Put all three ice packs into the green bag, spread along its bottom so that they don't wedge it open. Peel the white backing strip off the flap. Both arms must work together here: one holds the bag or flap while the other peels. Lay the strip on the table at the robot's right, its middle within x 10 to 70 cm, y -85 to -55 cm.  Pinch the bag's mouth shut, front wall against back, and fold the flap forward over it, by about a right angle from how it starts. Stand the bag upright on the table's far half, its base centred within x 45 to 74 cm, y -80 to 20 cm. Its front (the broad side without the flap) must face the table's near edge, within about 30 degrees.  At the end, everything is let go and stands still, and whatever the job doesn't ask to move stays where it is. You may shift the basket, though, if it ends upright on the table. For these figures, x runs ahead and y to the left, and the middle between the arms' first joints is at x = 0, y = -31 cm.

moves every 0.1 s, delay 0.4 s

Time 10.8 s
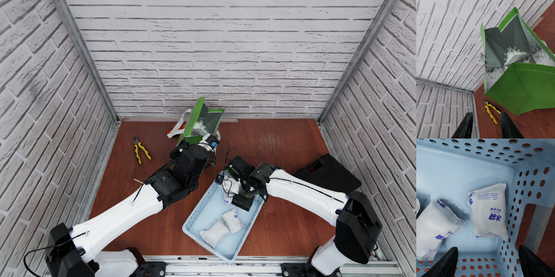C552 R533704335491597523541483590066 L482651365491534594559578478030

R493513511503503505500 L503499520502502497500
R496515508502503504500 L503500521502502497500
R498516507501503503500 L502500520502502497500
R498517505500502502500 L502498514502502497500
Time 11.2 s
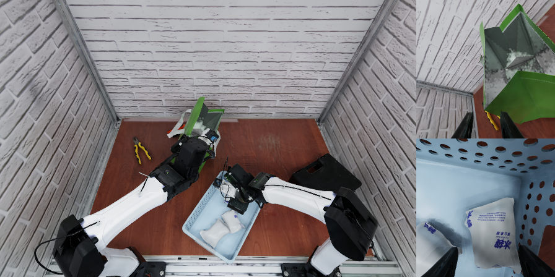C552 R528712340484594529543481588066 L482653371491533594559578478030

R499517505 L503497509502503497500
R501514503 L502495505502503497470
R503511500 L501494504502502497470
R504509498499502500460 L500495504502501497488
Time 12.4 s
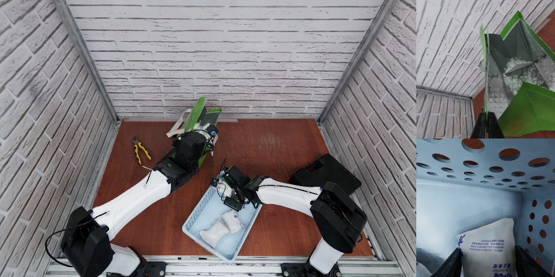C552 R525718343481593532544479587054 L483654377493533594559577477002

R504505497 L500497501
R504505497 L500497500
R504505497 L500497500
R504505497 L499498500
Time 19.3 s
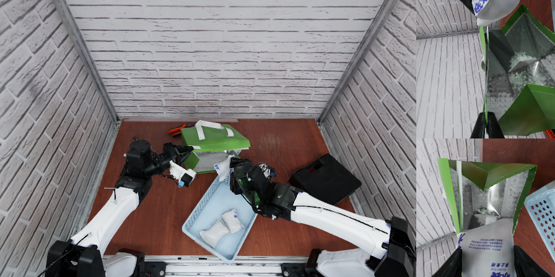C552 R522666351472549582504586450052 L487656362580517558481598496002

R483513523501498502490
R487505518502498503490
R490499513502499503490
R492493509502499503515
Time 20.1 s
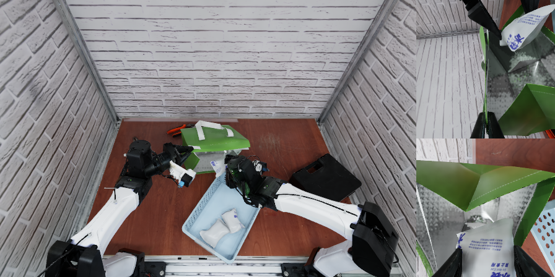C552 R519676360473552581506585447059 L487656361580518558481598496002

R512480477
R515476465496498497500
R516482458492496494500
R509508450482490484508
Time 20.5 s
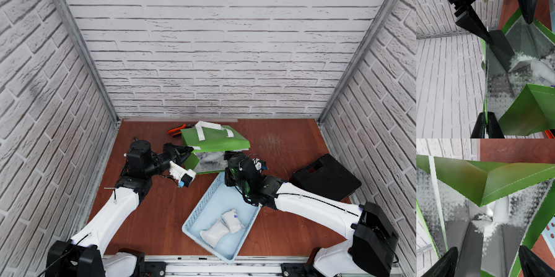C552 R519672360471550582504586449067 L487656361580518558481598495002

R504527445474485476508
R499543438467479470511
R498553434463476466507
R497562434462475463500 L496503499501500498498
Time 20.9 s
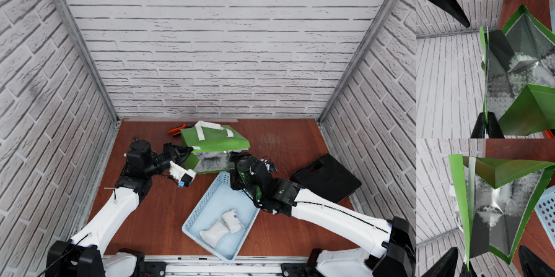C552 R522662349467551580507585448070 L487656361580518558481598495002

R498564434461474463500 L491507498502500495498
R500560438464475465500 L488511496502501493498
R502554443466477468500 L485512495502501492498
R503546449469479471500 L485512495501501492498
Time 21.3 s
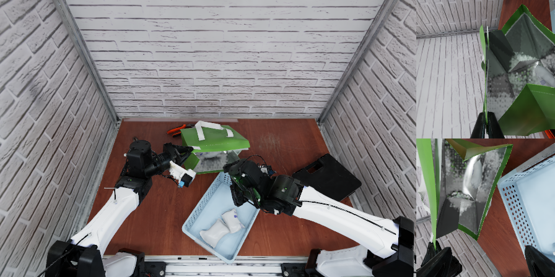C552 R516672332469581550543559432081 L486657361580517558482598496002

R504540453472482474500 L485512495501500492498
R507530462477486479500 L490508496501500494498
R510524468481489482500 L496504498501501496498
R512515477487493487500
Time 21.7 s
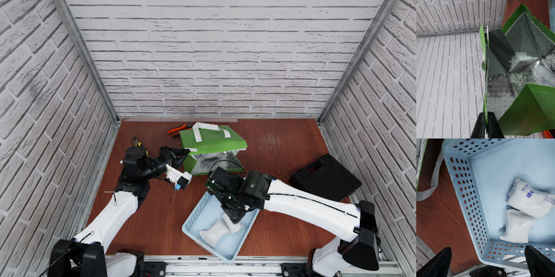C552 R512685320483596522568528432081 L482660361581511558488599498002

R512510483491496490500
R512507487493498491500
R511507489494499492500
R511507490494500492500 L499502500
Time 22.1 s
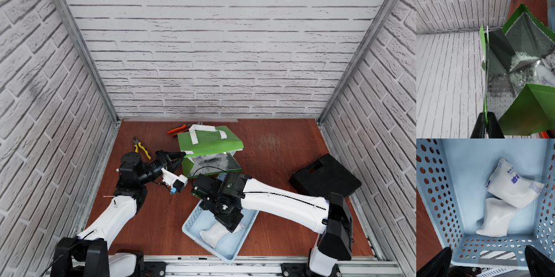C552 R510691313493600506579509439081 L480662360581508558492600498002

R510507491494500492500
R509506492495500493500
R507505494496500495500
R506502496498500497500
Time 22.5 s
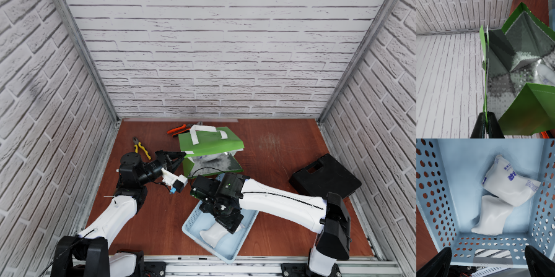C552 R510692311494600504580507440081 L480662360581507558493600499002

R504501498
hold
hold
hold
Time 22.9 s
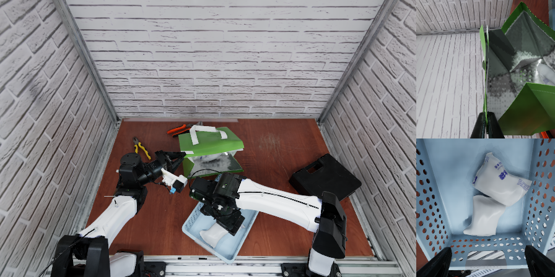C552 R512693309500600500580500440081 L480662360581506558493600499002

hold
R496506498501502499500
R493510496502503498500
R487523492504505497496
R483533492506508496500
R487545497506508497500
R493553503506507498500
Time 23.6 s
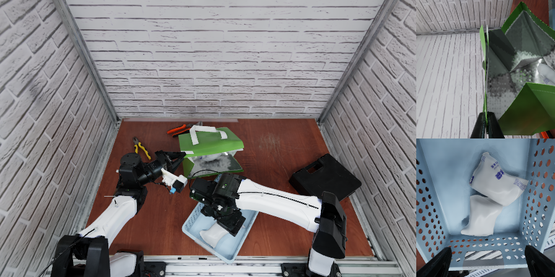C552 R512694308501600499580498440081 L480662360581506558493600499002

R497548509505506500500
R496539511505504502500
R493530511505503504500
R495527511504503503500
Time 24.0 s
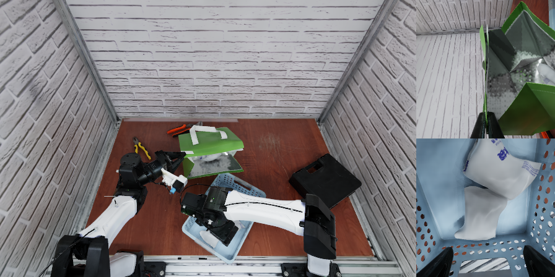C552 R509708304508600501577495437077 L480662360581506558493600499002

R498522508502502501492
R501517505501502500492
R504513501
R507511500499502497500
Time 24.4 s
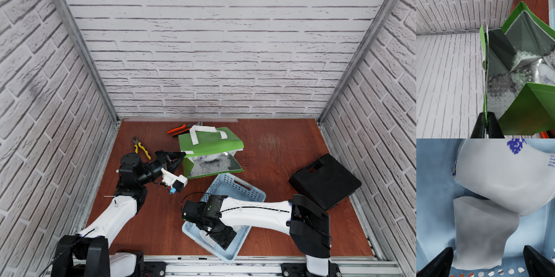C552 R508715305505600504577499436077 L480662360581506558493600499002

R508510500499502497500
R508510500499502497500
R508509499499501497460
R508507498498501496460
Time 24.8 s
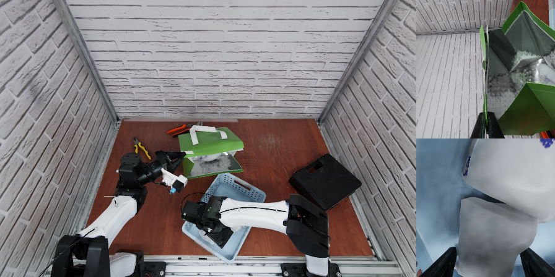C552 R506717307502600506576502435070 L480662360581506558493600499002

R509505497498500496470
R509505496498500496471
R509505496498499496471
R509505496497499496472
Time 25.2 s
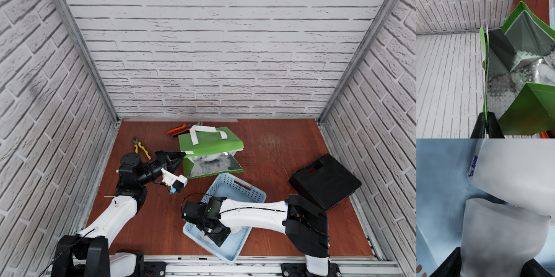C552 R506718307501600507575504434054 L480662360581506558493600499002

R509505496497499496490
R509506496497499496490
R508503496498499496490
R509500496498499496490
R508483496498499496490
R508465495498499496490
R508443499498499496490
R505426506499499499474
R502417516504501506475
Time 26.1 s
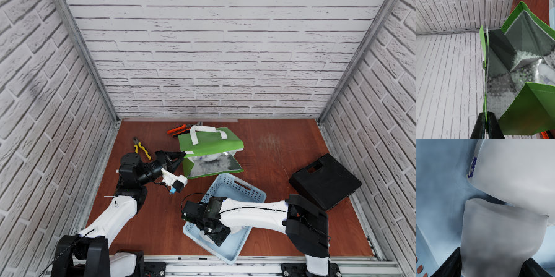C552 R506718307502600507575503434053 L480662360581506558493600499002

R505416522509502511475
R507423529518504521490
R503427536527506530490
R497435543533507536490
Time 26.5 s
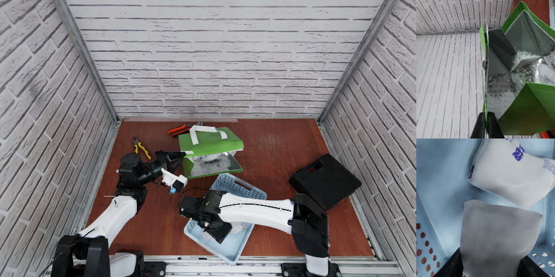C552 R507704308506600504575498434050 L480662360581506558493600499002

R489441551536509540490
R480445557536509540490
R475444561537509541490
R472440562536508540490
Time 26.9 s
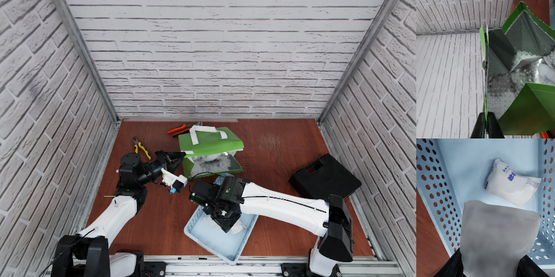C552 R512687314489598519570521432050 L480662360581506558493600499002

R472436560535508540490
R473433556533507537490
R476431550532506535490
R480432541528505531490
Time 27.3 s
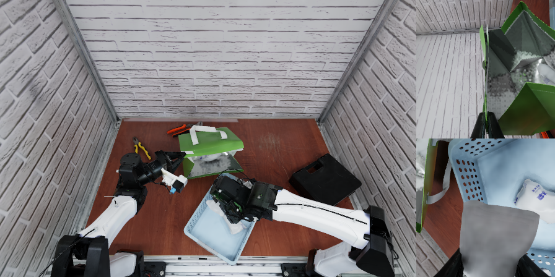C552 R512684326468584544554554436049 L480662360581506558493600499002

R484433533525504528490
R487436525521503523490
R490440518518503519490
R492444514515502516490
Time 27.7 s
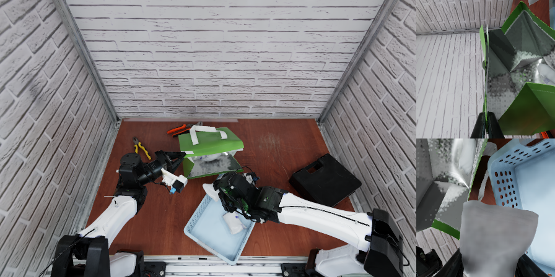C552 R509681338455566560538575445049 L480662360581506558493600499002

R494448512513502514490
R495450510513502513490
R496451510512502513490
R496454509511502513490
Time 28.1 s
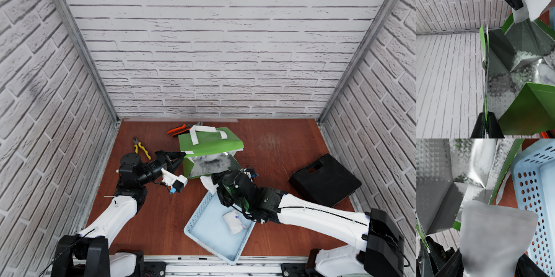C552 R506678341451558565530582451049 L480662360581506558493600499002

R495464508509501510490
R495476506506501507490
R495486505503500504490
R496491502502500503490
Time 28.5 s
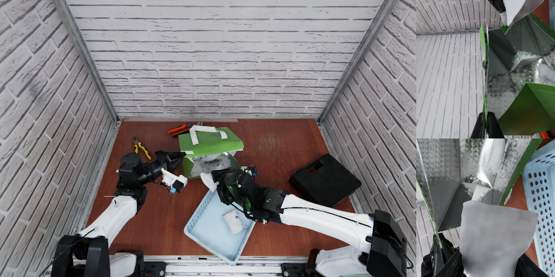C552 R506671342449551569526586455049 L480662360581506558493600499002

R497496501
hold
R499503499
R499503499
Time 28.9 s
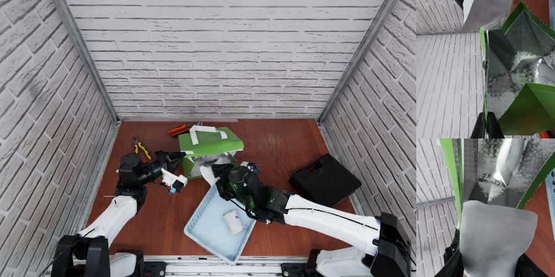C552 R505665344446544572520589460049 L480662360581506558493600499002

R499503499
R499503499
R499503499
R500503499
R500503499
R500503500
R500503500
R500505503
R500508505
R499513512499498499490
R499518517
R497521519500497499490
R495522517500497499490
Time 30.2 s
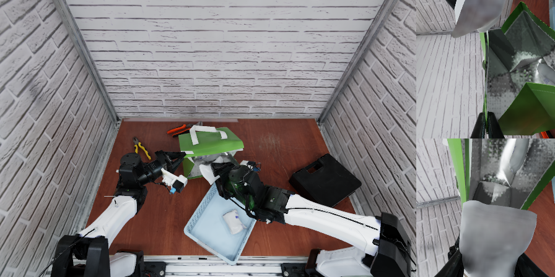C552 R505665345446544572519590460048 L480662360581506558493600499002

R493522514500496500490
R493522513500497500490
R493521512
R494520511
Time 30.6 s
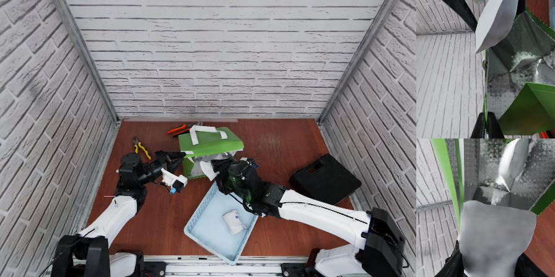C552 R505669351447544572520589460048 L480662360581506558493600499002

R496515507
R498509503
R499504501500498500515
R500503501500498500515
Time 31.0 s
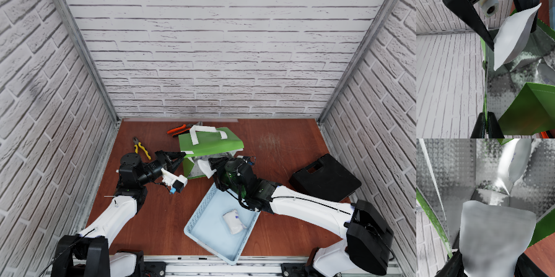C552 R503675356446544572521589460048 L480662360581506558493600499002

R501502499500499500512
R502501497
R507491484
R511481473
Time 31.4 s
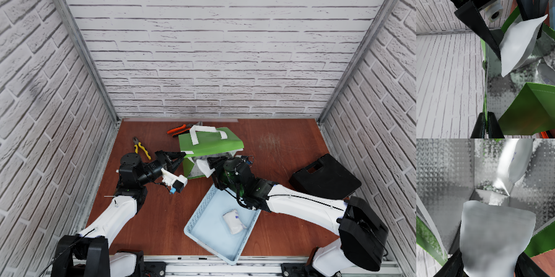C552 R502676357446544572521590461061 L480662360581506558493600499002

R518476464498497495500
R520481459496494492500
R523504461491486480506
R524523462489479470506
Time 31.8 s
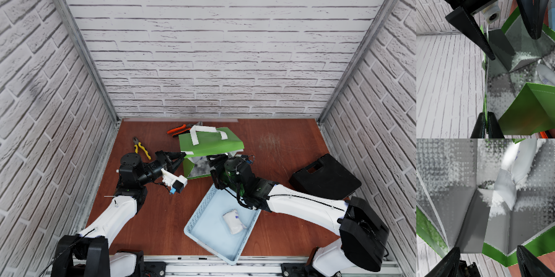C552 R503672356445542572519591462062 L480662360582507558493600498002

R524536459486471462509
R527543456485466457506
R529547455484463456507
R528551454483461455500
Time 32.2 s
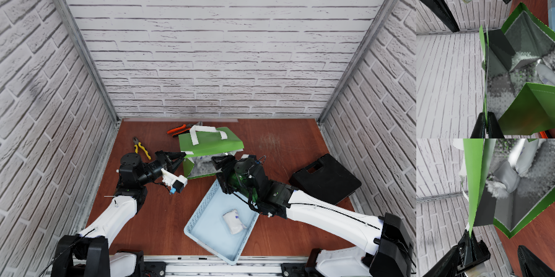C552 R507664344441550564535587464069 L480662360581507558493600498002

R528559454481461454500
R529559455481462454500
R530554457482463456500
R531548459483465459500
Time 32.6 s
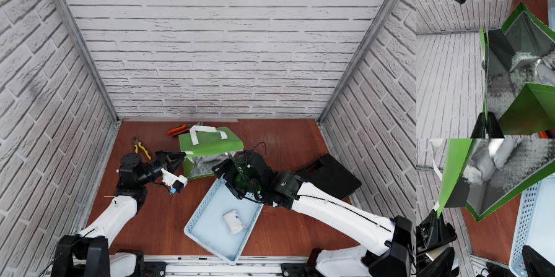C552 R511669337446572544569567473076 L480662360581507558493600498002

R529541461484468463500
R528536464486472466500
R527527471488478472500
R526520477490483477500
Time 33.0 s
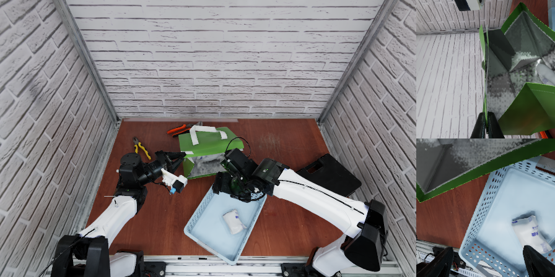C552 R515683330470594518595532495077 L480662360581507558493600498002

R523512482493490483500
R520507485494494487500
R517505487495497490500
R515505488495498491500
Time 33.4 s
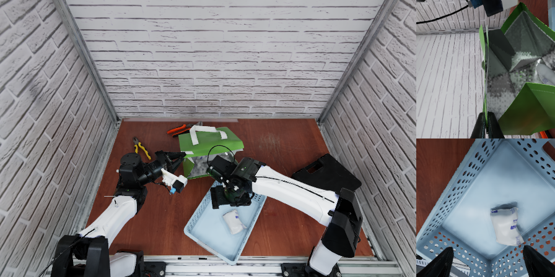C552 R518692324491600504598508518077 L480662360581507558493600498002

R514505489495499492500
R514506489495499492500
R512505490495500493500
R510503492497500495500
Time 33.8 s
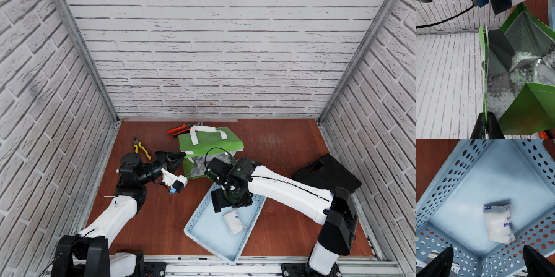C552 R519692323494600504598505521077 L480662360581507558493600498002

R506502494498500497500
R504501497
R502501498
hold
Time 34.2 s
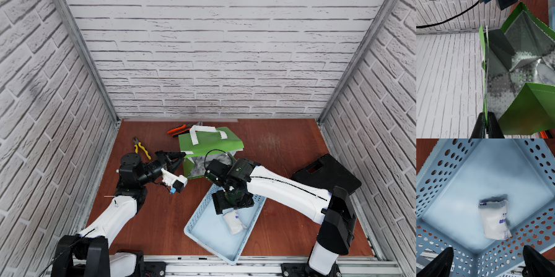C552 R522693321500600500598500522077 L480662360581507558493600498002

hold
hold
R503506498500496500500
R506511496500491500500
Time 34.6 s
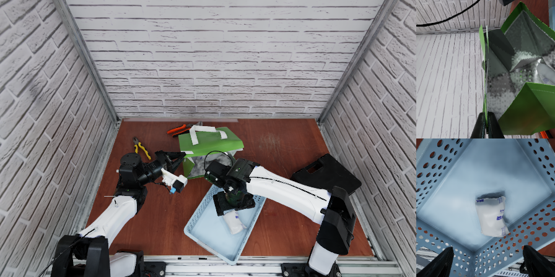C552 R522693320501600500598499522077 L480662360581507558493600499002

R509522494501483501494
R508527494503477504494
R503535497504480505500
R495540503505485507500
R489537507505491507500
R487532509505494507500
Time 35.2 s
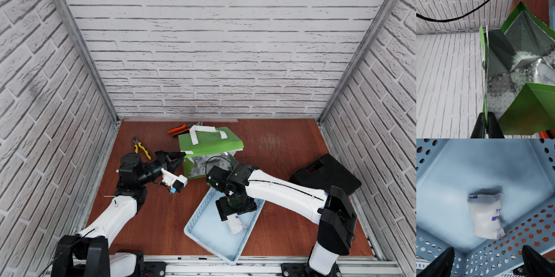C552 R527701317506600496594496533071 L480662360581506558493600499002

R486527510504497506500
R488527508503498505500
R491518506502498504492
R492510505502499503492
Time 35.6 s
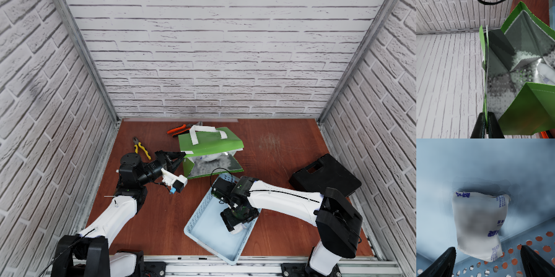C552 R529713316504600498590497543071 L480662360581506558493600499002

R493504505502499503500
R495503504
R496503503
R497503502
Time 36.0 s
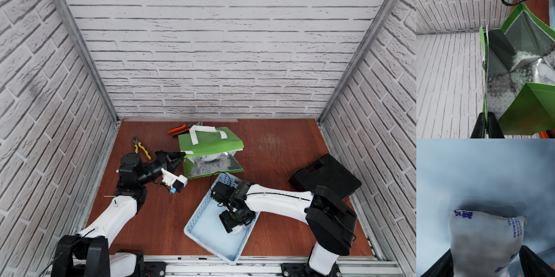C552 R527719317501600500590499544064 L480662360581506558493600499002

R498503501500499500460
R499502500500499500460
R499501500500500500471
R499501500500500500472
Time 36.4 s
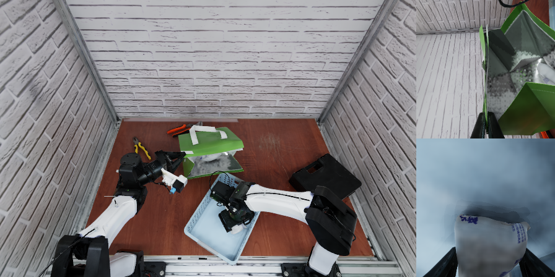C552 R526719318500600501589499545057 L480662360581506558493600499002

R499501500500500500472
hold
hold
R500498500
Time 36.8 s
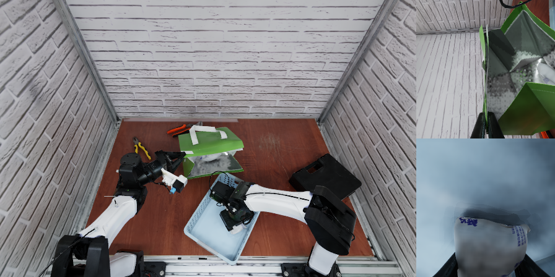C552 R526720318500600501589499545050 L480662360581506558493600499002

R500495500
R500477500
R500460500
R499438502
R498421504
R501417505502505505490
R506421505503511508490
R510438506506522514490
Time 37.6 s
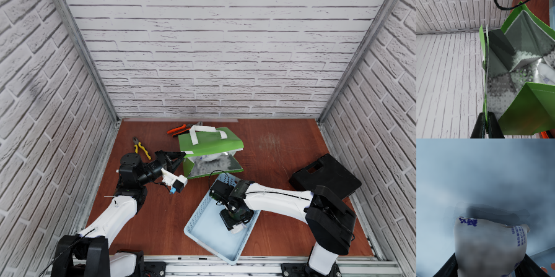C552 R526714318502600500589498545050 L480662360581506558493600499002

R509451510508532520490
R504459515510540526490
R499463519512544529490
R492464525514546532490
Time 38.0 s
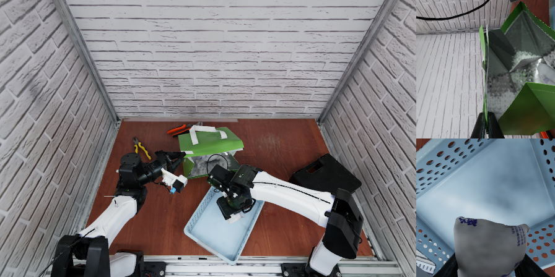C552 R523693321493600506592504540050 L480662360581506558493600499002

R489462530516547534490
R487461535518548535490
R486459538519548536490
R484458540520548537490
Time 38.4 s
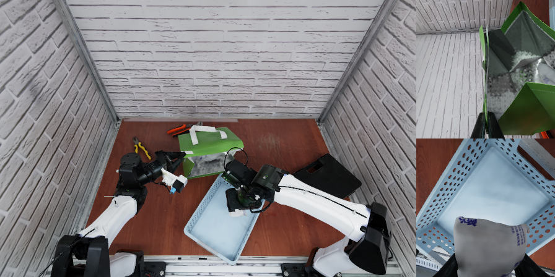C552 R525684324476594523597525501050 L480662360581506558493600499002

R484456542520548538490
R486455543520548538490
R488453542521547538490
R491457539519543535490
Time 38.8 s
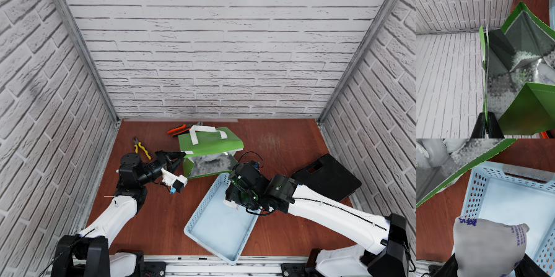C552 R522681331469583546583547471050 L480662360581506558493600499002

R494463535517539531490
R498467528514532526490
R500467523513526522490
R501466517511518518490
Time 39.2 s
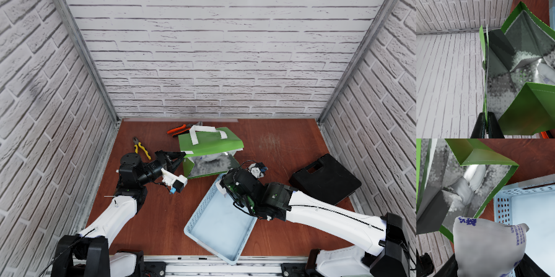C552 R517674341472565571550572453050 L480662360581506558493600499002

R500466513510512514490
R500468509508508511490
R499471507507505510490
R499473507506504509490
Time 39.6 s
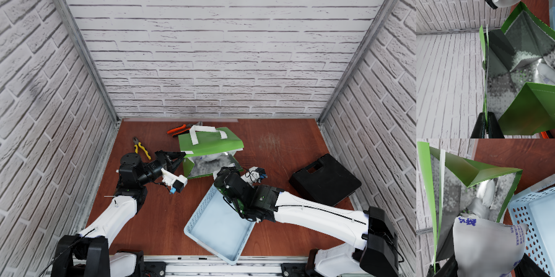C552 R517673346483556581528582449050 L480662360581506558493600499002

R499474506506504508490
R500476505505503507490
R501482504504502505490
R502489501502501503490
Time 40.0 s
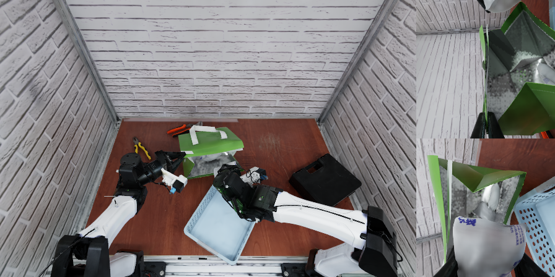C552 R517671347484553583523584451050 L480662360581506558493600499002

R502494500
R502496500
hold
hold
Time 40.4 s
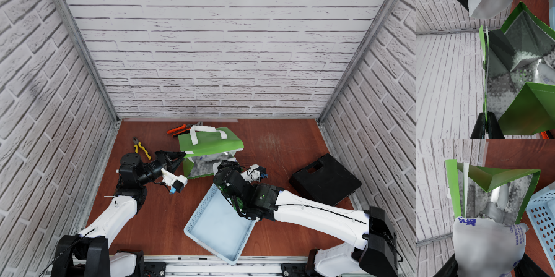C552 R516667349483549586518587454050 L480662360581506558493600499002

hold
hold
hold
R499504502
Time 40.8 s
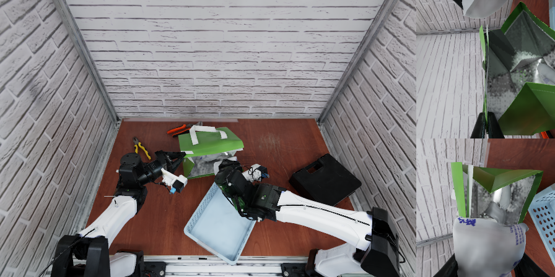C552 R516665348483548586517587454050 L480662360581506558493600499002

R499507505
R498513510500500501490
R497520516
R495527518
R493536517498497497490
R490539516497496496490
R490537515498496497490
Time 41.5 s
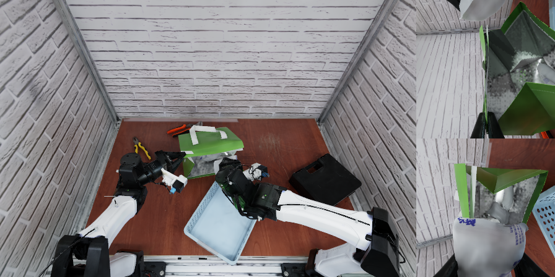C552 R517664351483545587512589456050 L480662360581506558493600499002

R489533514498497497490
R490533513498497497490
R492528509498497497490
R495523505497497497490
